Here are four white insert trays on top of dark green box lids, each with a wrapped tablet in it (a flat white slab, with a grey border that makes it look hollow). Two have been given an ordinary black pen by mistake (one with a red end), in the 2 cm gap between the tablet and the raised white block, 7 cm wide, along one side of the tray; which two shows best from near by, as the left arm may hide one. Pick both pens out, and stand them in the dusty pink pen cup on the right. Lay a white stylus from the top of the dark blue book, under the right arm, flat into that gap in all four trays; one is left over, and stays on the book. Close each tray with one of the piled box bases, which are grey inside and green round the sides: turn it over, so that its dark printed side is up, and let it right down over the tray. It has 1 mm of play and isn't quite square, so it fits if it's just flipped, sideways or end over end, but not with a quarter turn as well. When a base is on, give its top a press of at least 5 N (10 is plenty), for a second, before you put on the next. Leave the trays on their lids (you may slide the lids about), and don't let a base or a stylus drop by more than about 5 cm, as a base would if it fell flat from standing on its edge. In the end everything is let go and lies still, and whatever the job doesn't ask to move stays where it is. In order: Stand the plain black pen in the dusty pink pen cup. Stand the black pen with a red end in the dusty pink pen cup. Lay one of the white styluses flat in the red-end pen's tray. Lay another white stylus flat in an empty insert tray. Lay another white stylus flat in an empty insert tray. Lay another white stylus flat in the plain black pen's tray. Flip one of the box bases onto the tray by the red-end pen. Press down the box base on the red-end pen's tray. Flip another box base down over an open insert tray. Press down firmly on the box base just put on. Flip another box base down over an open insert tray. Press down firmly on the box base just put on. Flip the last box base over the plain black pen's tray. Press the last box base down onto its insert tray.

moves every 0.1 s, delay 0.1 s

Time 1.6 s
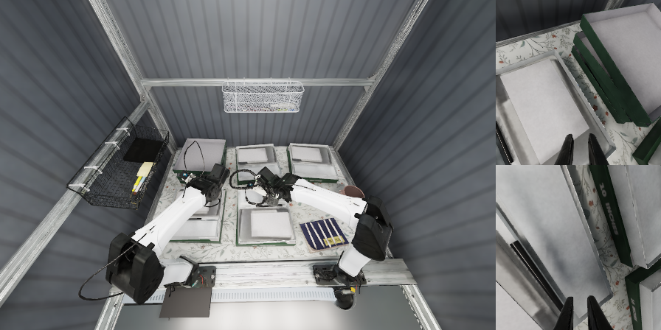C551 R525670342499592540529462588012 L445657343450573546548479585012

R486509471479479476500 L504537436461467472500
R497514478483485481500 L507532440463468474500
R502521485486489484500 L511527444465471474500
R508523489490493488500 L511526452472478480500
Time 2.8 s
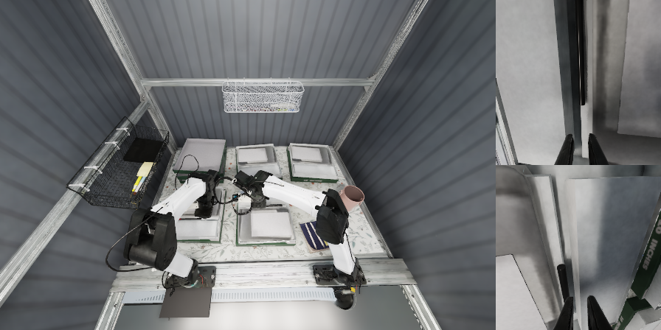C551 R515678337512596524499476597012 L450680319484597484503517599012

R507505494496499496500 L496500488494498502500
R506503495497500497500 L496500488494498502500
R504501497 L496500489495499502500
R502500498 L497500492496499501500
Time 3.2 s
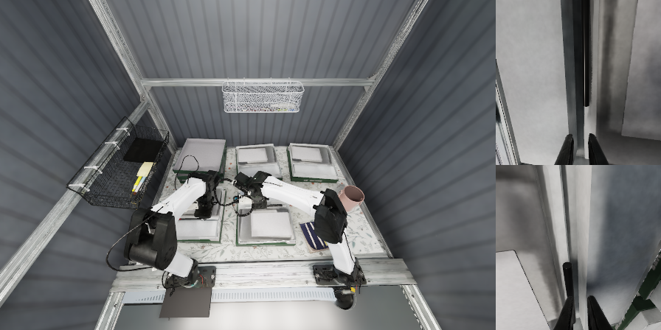C551 R516679336516596522497479598012 L450680318484597481502519598012

L498499495
L499499498
hold
hold
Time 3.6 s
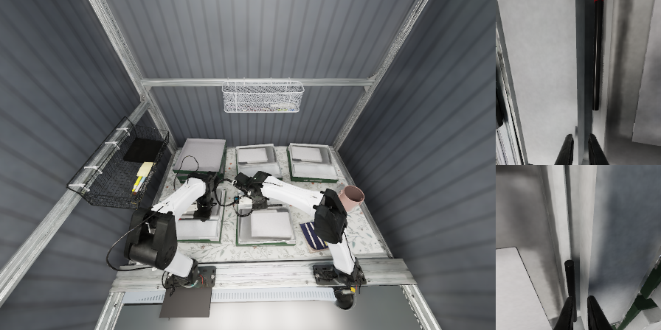C551 R517679335516596521497479598012 L449680316483596478501522597012

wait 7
R498503499 L492499504
R496506497499499500500 L483499506
R496509497 L475498508
R495511498 L472497510501502500500
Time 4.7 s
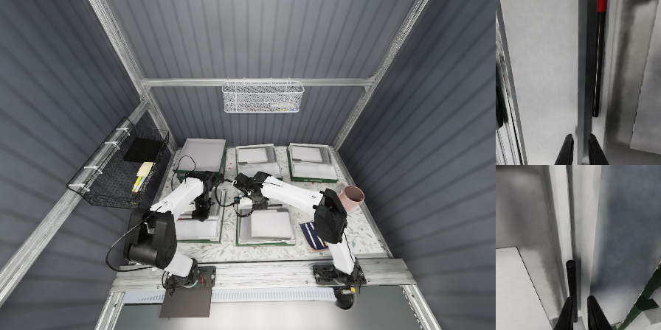C551 R517680335517596520497480598012 L446680316484596477498523597012

R495513498 L475498510501503501500
R494513499 L479499511502504501500
R493512500 L486503510502505502500
R493511501 L492507510503505502500
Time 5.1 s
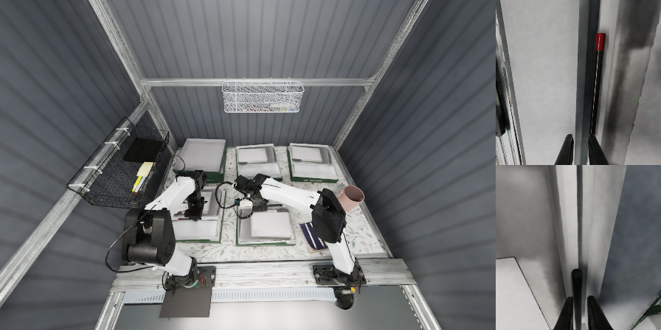C551 R517684334518597519497481598012 L439680317486596475496524597012

R493510501 L495510509503504502500
R494510501 L496512507503503502500
R494507500 L496514504502503502500
R495505500 L496514504502503502500
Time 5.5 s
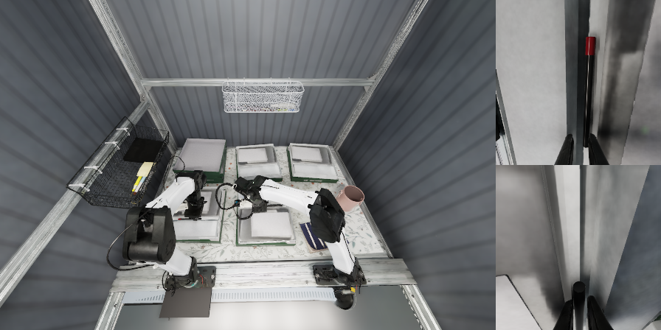C551 R517687335517596520497480598012 L438683318486596477498523597012

R495504499 L496513505502503502500
R495504499 L496512505502502502500
R496503499 L496509503501502502500
R495503499 L496506503501502502500
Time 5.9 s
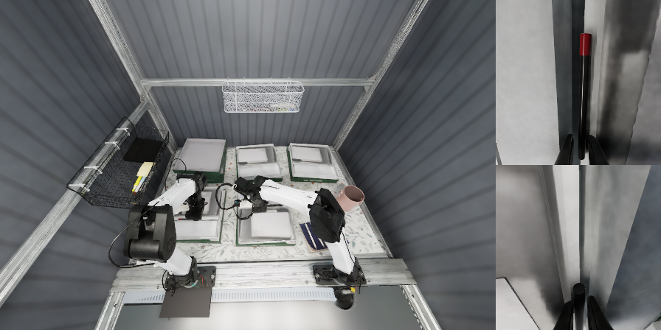C551 R517687335517596520497480598012 L439686318486596477498523597012

R496503500 L496505503501502502500
R496503500 L496505503501502502500
R496503499 L496505503501502502500
R496503499 L496505503501502502500
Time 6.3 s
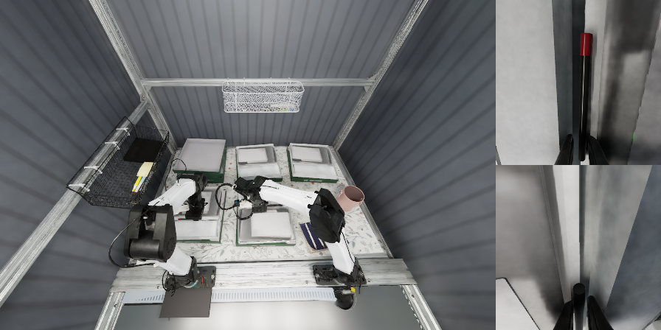C551 R517687335518596520496480598012 L438686318486596477498523597012

R497503499 L496505503501502502500
R497503499 L496505503501502502500
R497503499 L496504503
R497503499 L496504503
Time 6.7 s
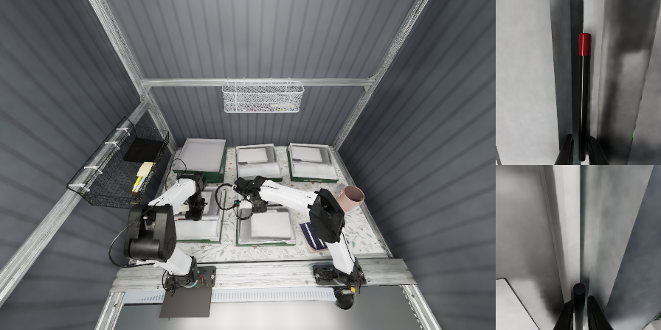C551 R517687335518596521496480598012 L438686318486596477499523597012

R497503499 L496504503
R497503499 L496504503
R497503499 L496504503
R497503499 L496504503
R497503499 L496504503
R497503499499500501488 L496504503501500502488
R497503499499500501488 L496504503501500502488
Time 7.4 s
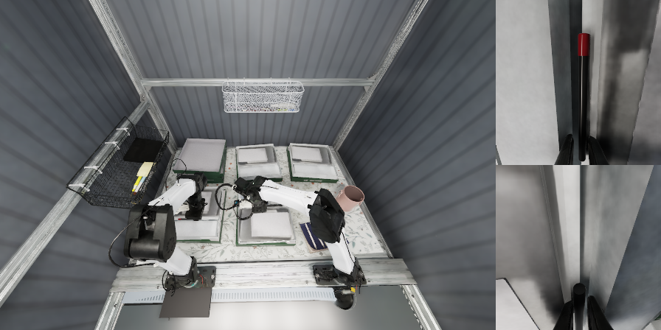C551 R517687334518596520496480598010 L438686318486596478500523597009

R497503500500501501493 L496504500500500502494
R497503501500501501493 L496504500500500502495
R497503501500500501493 L496504500500500502495
R497502501 L496504500
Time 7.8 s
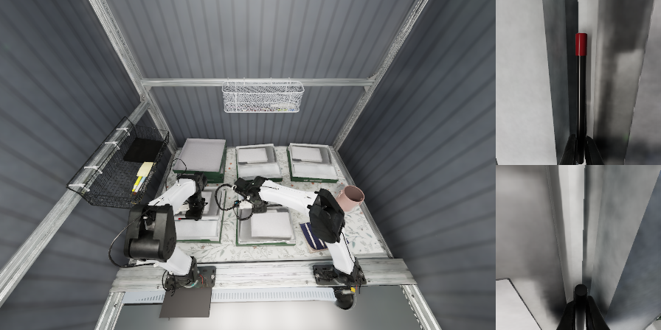C551 R517687334518596520496480598008 L438686319486597478500522598006

R497502501 L496504501
R498492500 L496494501
R498481500 L496484502
R500468499 L497471503
R501454499 L498458504
R515437497502502500493 L507443506502502501495
R530425495503505499493 L514434505503504499495
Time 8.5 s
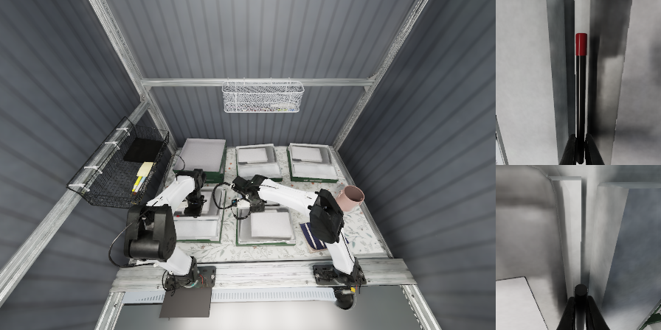C551 R513683334514597519496481598008 L438681321484597479499521598006

R555427497508514503493 L521442504509514496495
R572426502514521508493 L528453503516524493495
R589431508520530513493 L531467502522532491495
R593439516525536515493 L534475507526537488495
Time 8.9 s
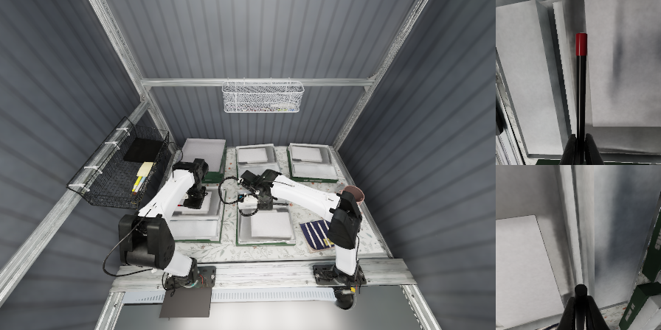C551 R525670331511597521509478597008 L442667326484598493514509599006

R591447520528538516493 L536481514529540487495
R589451521529539516493 L539482521532542485495
R588452521529539517493 L542480526534544485495
R589451521530540517493 L544477528536545484495
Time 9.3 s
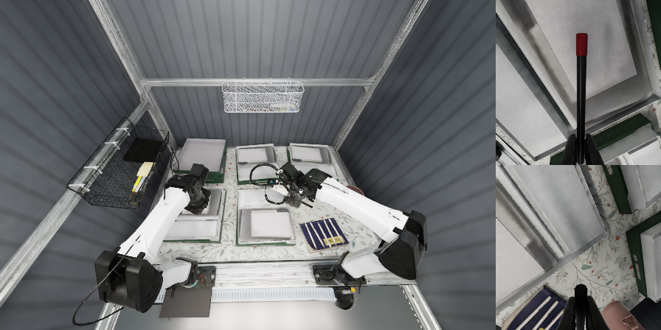C551 R552660335506593536548466581008 L450665326496598521548484586006

R590454519530540516493 L546474530537546484495
R590457517530539516493 L548471530538547484495
R590461514529539516493 L549468530540548484495
R588463513529538517493 L548465529541547483495
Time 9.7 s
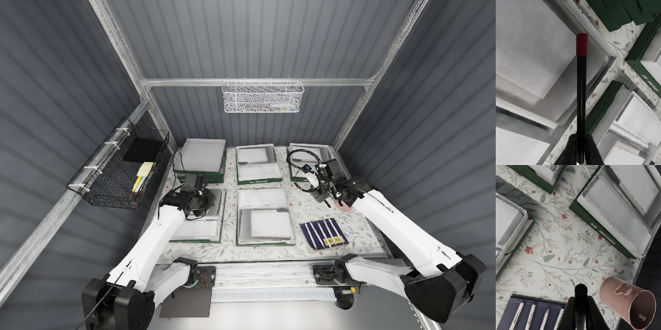C551 R580652341509583554582463543008 L460665330521588542573457554006

R586464513530537517493 L549461528543548482495
R585465513530537517493 L550457527544549482495
R581464512530535516493 L551454525545550482495
R578462512530534515493 L550454523546550482495
